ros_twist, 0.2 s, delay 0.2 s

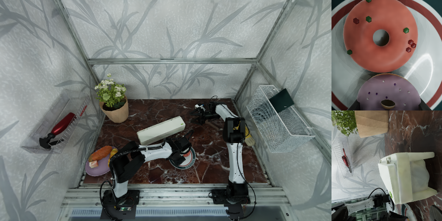R 472 -133 105, -4 98 -20, -1 -20 -98, 92. L 209 -21 23, 14 -21 -97, -81 -59 0, 53. Camera -108 53 898, 63 0 -77, -1 -100 0

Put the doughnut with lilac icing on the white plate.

right_twist: {linear: {x: 0.000, y: 0.000, z: 0.000}, angular: {x: 0.00, y: 0.00, z: 0.00}}
right_gripper: {position: 0.094}
left_twist: {linear: {x: 0.000, y: 0.005, z: 0.000}, angular: {x: 0.04, y: 0.00, z: 0.00}}
left_gripper: {position: 0.075}
